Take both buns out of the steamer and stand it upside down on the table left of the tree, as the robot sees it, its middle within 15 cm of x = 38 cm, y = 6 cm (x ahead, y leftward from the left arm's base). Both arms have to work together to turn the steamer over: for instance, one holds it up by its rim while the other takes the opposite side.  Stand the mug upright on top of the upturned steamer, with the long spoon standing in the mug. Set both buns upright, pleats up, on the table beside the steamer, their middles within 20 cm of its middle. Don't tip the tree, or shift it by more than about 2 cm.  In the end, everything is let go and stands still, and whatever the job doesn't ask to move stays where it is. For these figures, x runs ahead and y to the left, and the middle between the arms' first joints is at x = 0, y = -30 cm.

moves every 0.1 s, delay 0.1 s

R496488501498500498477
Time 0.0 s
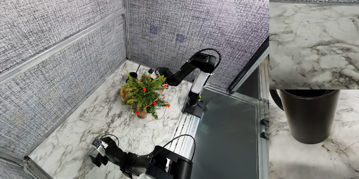C549 R527701445421548539544500590095 L449693309417539541544499590095

R493476502496499496477
R484467503492498493465
R478464503489498490476
R480476493484496484465
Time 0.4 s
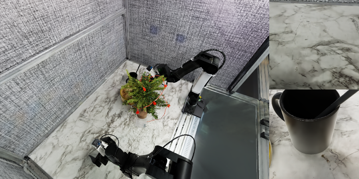C549 R524695446422551538544500590061 L449693309417539541544499590095

R486489483479496478476
R493498471478495475488
R496502461477494474500
R502504456479494475500
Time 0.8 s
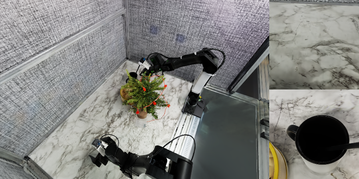C549 R513681446428564528541506591026 L449693309417539541544499590095

R505502457482495477500
R508506468487497483500
R510509479491499488500
R510511489493500492500
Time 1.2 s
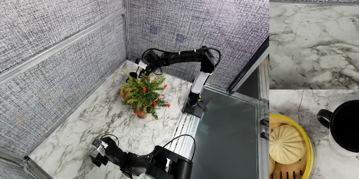C549 R512678436439578515538511592026 L449693309417539541544499590095

R506507494495501495500
R502503495497500497500
R500501496497500498500
R499499497
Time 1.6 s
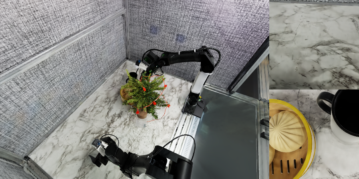C549 R514681435444582513539512591026 L449693309417539541544499590095

R498499498
R499499498
hold
hold
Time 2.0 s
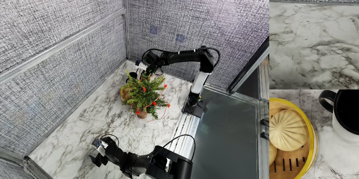C549 R514681434445583511539514591026 L449693309417539541544499590095

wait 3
R491508501501501500500
R484517502501503499500
R475526503501504498500
R471529506502506499500
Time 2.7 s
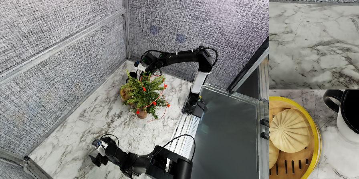C549 R512685432446584509539515591026 L449693309417539541544499590095

R472527509503507500500
R474524510504507502500
R480521511504506503500
R483520511504505503500
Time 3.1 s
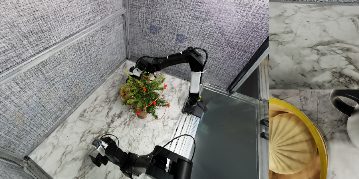C549 R504696432450586510543514589026 L449693309417539541544499590095

R488518510504504503500
R492518509504503503500
R496517507503502502500
R499517506503502501500
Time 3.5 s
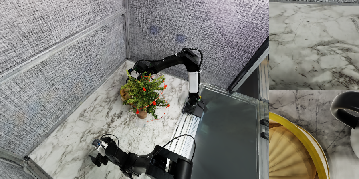C549 R500701433448585512544514589026 L449693309417539541544499590095

R502515505503502500486
R504512505502502499486
R505510504502502499492
R505510503
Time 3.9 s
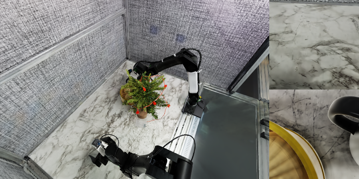C549 R499703434447584514545513589013 L449693309417539541544499590095

R505510502
R505510502
R505508502501501498488
R503504502501501499488
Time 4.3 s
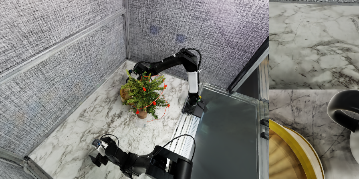C549 R500704434447584514545513588010 L449693309417539541544499590095

R502502501501500499493
R502502500500500499493
R502502500500500499493
R502502500
R502502500
R500493502
R498483504
R493466508
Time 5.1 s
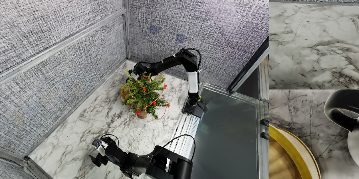C549 R500704435448584515546512588008 L449693309417539541544499590095

R486449512
R475431517500500503493
R471421521501500505493
R479421526500500504493
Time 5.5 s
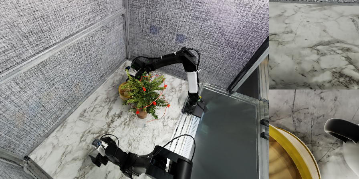C549 R495693437450585516546510588008 L449693309417539541544499590095

R489426528
R503436535499502501493
R511442539499503501493
R523445540500505502493
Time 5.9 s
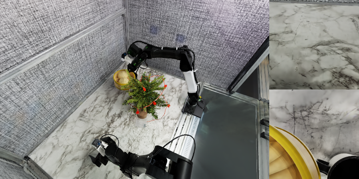C549 R490673449448583520548510587008 L449693309417539541544499590095

R527444539501505503493
R535440531501505505493
R540437525502505506493
R546435515502505506493
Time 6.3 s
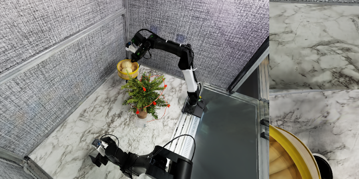C549 R498661464451583526556507582008 L449693309417539541544499590095

R552427507503505508493
R538429499504503510493
R540423495506503512493
R543424493506503512493
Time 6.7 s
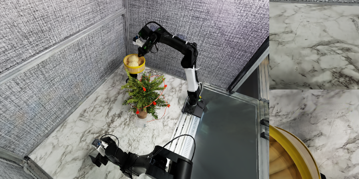C549 R512652469455584529563506578008 L449693309417539541544499590095

R535438493505502510493
R539437492506503511493
R543435490506504512493
R550431485507504513493
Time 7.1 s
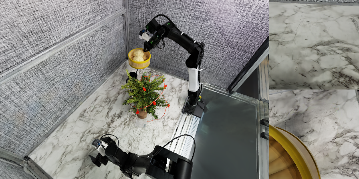C549 R521643469454583533565506575008 L449693309417539541544499590095

R540440485506503512493
R540441481506502512493
R539444475506501512493
R544441471506502513493
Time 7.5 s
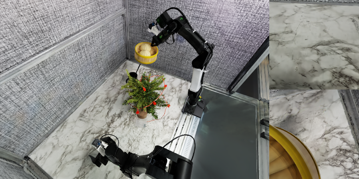C549 R535630467453579539570506571008 L449693309417539541544499590095

R546435462508501516493
R534444467508499515493
R530446462507497515493
R521460467505496513493
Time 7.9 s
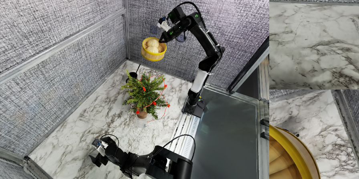C549 R547618460448573544571508570008 L449693309417539541544499590095

R515469472504496511493
R511471476504496510493
R509473478504497510493
R507475481504497509493
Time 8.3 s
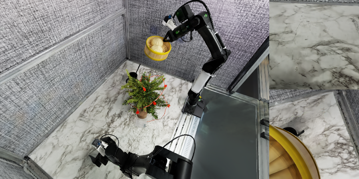C549 R551614454445570545570510571008 L449693309417539541544499590095

R507474482504497510493
R507474481504497510493
R506475480504496510493
R505476481503496509493
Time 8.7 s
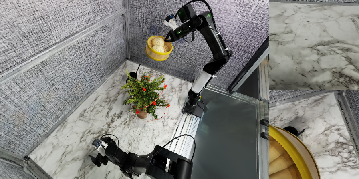C549 R553612453444569545569510571008 L449693309417539541544499590095

R504478483503496509493
R503478486503497509493
R502477487504497509493
R502477487504497509493
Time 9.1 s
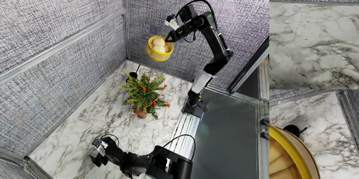C549 R553612451443570544569510572008 L449693309417539541544499590095

R502477487504497509493
R502477488504498509493
R502478489504498509493
R501482493503499507493
R499488498502499505493
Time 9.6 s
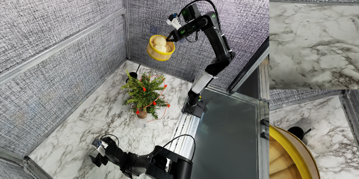C549 R554608448439566544567512574008 L449693309417539541544499590095

R496494503
R496500504
R497502505
R498502505
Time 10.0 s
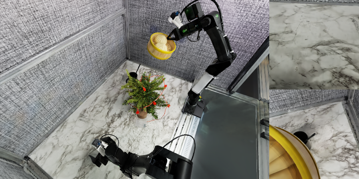C549 R554606447436563545565513575008 L449693309417539541544499590095

R498503504
R499503503
R500502501
hold
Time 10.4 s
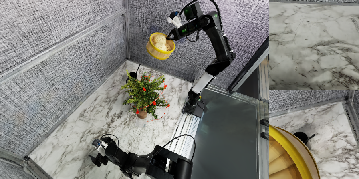C549 R553606448436563544565513575008 L449693309417539541544499590095

hold
R504497486501497501493
R508493472501494502493
R510491468502493503493
R512490458502490503493
R514494454501488503493
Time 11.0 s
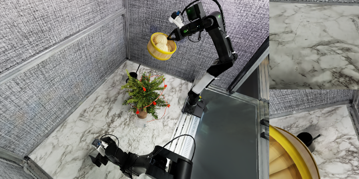C549 R554603442432560543561513578008 L449693309417539541544499590095

R512498451499486501493
R512502451499485500493
R511503451499483500493
R510504454499484500493
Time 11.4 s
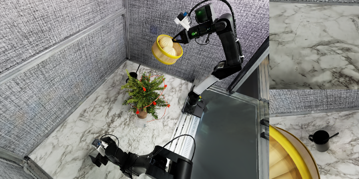C549 R557600429424555535550514586008 L449693309417539541544499590095

R511506454499482499493
R510508454499480498493
R509510465499485497493
R508511464499483496493 L497500498499499497492
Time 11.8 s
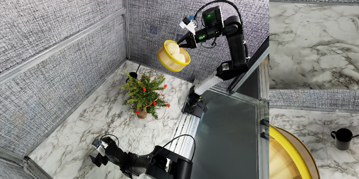C549 R559599413416552517528515595008 L449693309417539541544499590095

R508512462500481496493 L494499496497498494492
R507511471500486496493 L493497497497499495495
R508512469500484496493 L490491494497498493500
R508512468501483496493 L489491490495497490500
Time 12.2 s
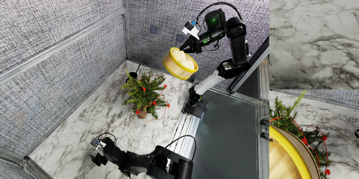C549 R560600400415553498507515599008 L448694308419544539543499590087

R507514461501479495493 L489490486494496486500
R507514459502478495493 L492491485493496484500
R505511475502487496493 L499498487494498486500
R502511476502489496493 L505501487493498485500
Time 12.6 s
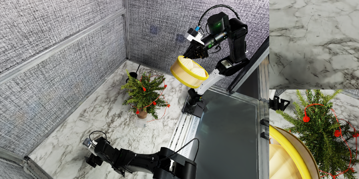C549 R563602386420555476480515597008 L443689305422553533539498592087

R500511473502488496493 L507499486493499484500
R499510475502489496493 L504494488494499488500
R494510472503490496493 L503488486495499490500
R490510469503491496493 L507490486495499489500
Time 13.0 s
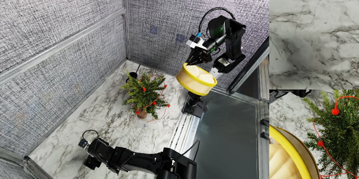C549 R565605376427558463465515593008 L443689302430565528536498593087

R489510464504489496493 L508489486495499488500
R484510464504493496493 L508486486495499488500
R480509466505497497493 L510485485495499488500
R479507466504498498493 L512486484495498487500
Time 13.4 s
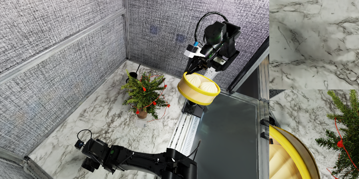C549 R562609363437564455453514587008 L444686298436573524534499594087

R476506468504502499493 L515486483495498487500
R475504472504505500493 L516486483495499487500
R475502472504506501493 L517486482495499486500
R471505474504509502493 L518486482495499486500
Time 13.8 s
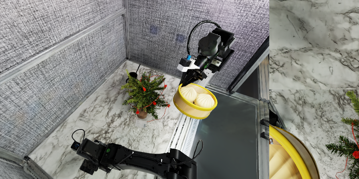C549 R555614350443570457451512586008 L446681294444581519531499595087

R469508475504511502493 L519486482495499486500
R468509477504512503493 L521489483495499485500
R467508478504513504493 L522490482495498484500
R466508479504514505493 L523490482495498484500
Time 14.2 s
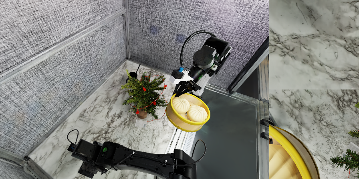C549 R546618339442573464456509589008 L450675289452586515529499596087

R465508480504514506493 L524490482495498484500
R464510481503515507493 L523491483495499485500
R464511483503515507493 L522493484495499486500
R464511484503516508493 L520494485495499487500
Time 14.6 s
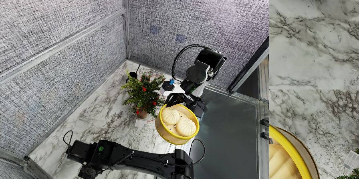C549 R536624330437573473466505594008 L454671285462592511526499597087

R463510484502516509493 L516497489496500490500
R462511485502516509493 L512499492497500493500
R463512487502516509493 L508500494498500495500
R463514489501516509493 L505500495498500497500
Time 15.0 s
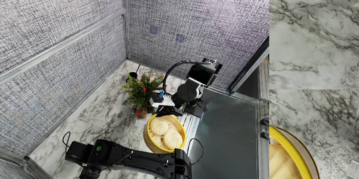C549 R525631322432571482477503597008 L458669283469595509526499597087

R465517491501515509493 L503499496
R466518492501515508493 L502499496
R468522491501514507493 L502499496
R469527491502513506493 L501499497
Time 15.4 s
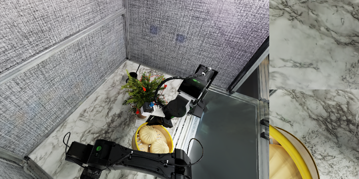C549 R515639316428569489487502599008 L459669283470595509526499597087

R472528492502512505493
R474529495501512504493
R475530497501511503493
R477530498500510502493
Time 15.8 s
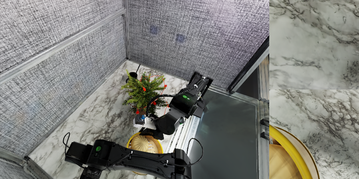C549 R509652310428569494494502600008 L459669282471595508526500597087

R478533502501509501493
R479537507502508499493
R480542510503508497493
R483547512503506494493
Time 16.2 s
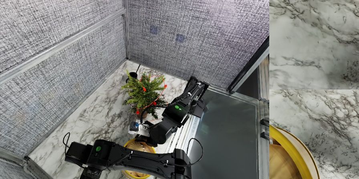C549 R503662308429570497500505600008 L459669282471595508526500597087

R486550512503505492493
R490551513504503490493
R490548518504503489493
R490547523504503489493
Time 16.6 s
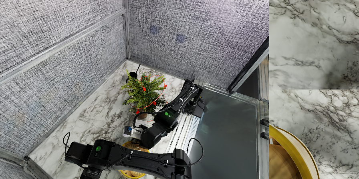C549 R499676310435576500504504600008 L459669282471595508526500597087

R491544527504503489493
R491544529504503489493
R493542526504502490493
R495538522504501491493
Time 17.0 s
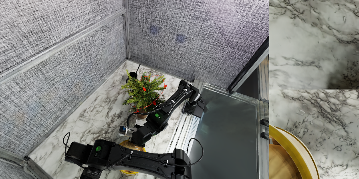C549 R495688317443582501508504600008 L459669282471595508526500597087

R499535516505499494493
R502531510505499496493
R503528507505499497493
R502521506505499498493
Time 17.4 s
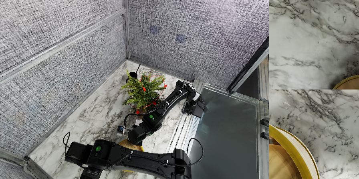C549 R494697320447585502509503600008 L459669282471595508526500597087

R501517506505499499493
R503517507505499498493
R504519508506499498493
R504519508506499498493
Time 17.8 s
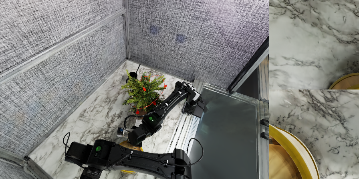C549 R493699320447584501508504600008 L459669282471595508526500597087

R504519509506500498493
R504518509506500498493
R504515509506500498493
R504513509506500497493
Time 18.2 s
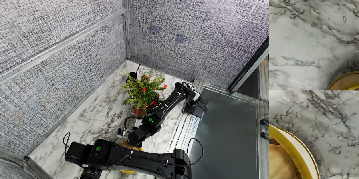C549 R493702320446584500508505600008 L459669282471595508526500597087

R504512509506500497493
R504511509506500497493
R504510508506500497493
R504509508506500498493
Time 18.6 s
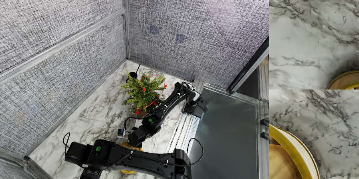C549 R493703320447585501508504600008 L459669282471595508526500597087

R504508508506500498493
R504505508505500498493
R503505508505500498493
R503504507505500499493
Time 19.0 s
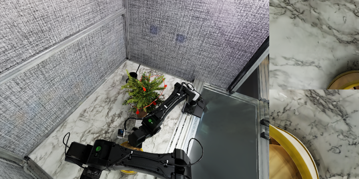C549 R494704320447585501508503600008 L459669282471595508526500597087

R502503506504500499493
R502502505503500499493
R502502505
R502502503
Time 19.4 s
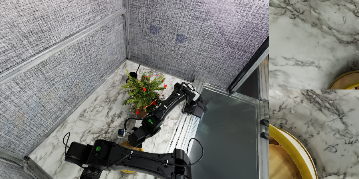C549 R494704321448585503508501600007 L459669282471595508526500597087

R502502503
R501502502
R501502502
R501502501
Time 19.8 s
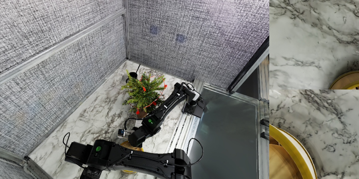C549 R494705321448585504508500600007 L459669282471595508526500597087

R501502501
R501502501
hold
R501502501
R501502501
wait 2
R501502501500500500520
R501501500500500500520
R502487499500500500515 L506502507499504498500
R502468494 L512505513498508496500
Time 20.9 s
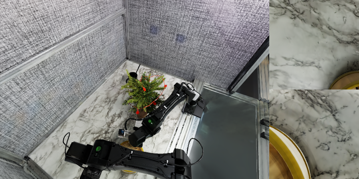C549 R495706323449586507508497600025 L459669282471595508526500597087

R506454490497499502500 L517507519497512495500
R509444487496498504500 L523509521496514493500
R512442487496498505500 L525511518495513492500
R519436484495497507507 L527512516495513491500
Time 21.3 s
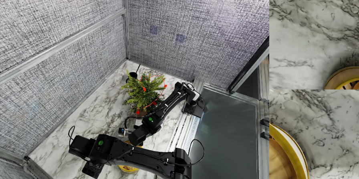C549 R496701323451587509508494600026 L461670288473596510535501594087

R522429482493496509507 L529513515494514491500
R524426483492496511500 L530514515494515491500
R519439488493498510500 L525512509494511492500
R521447496494498508507 L526511509494511492500
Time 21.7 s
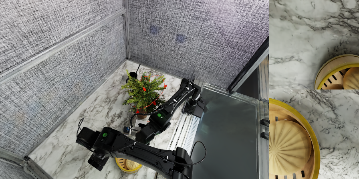C549 R503687319446584505503496600032 L467672295479597510548501588087

R523453501495499507507 L528511510493513492500
R527451505495498507500 L531513513493515491500
R527444507494498509500 L536515515492518490500
R525442508493498510500 L537515514492518490500
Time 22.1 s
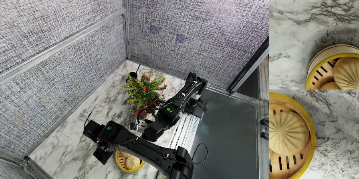C549 R510679321444582504500495600038 L473673300485598509559502581087

R518451507493498509500 L532513509492515491500
R510465503494499507500 L530512506492513491500
R504477498495499505500 L527511503493512492500
R502484494495499504500 L527511502493512492500
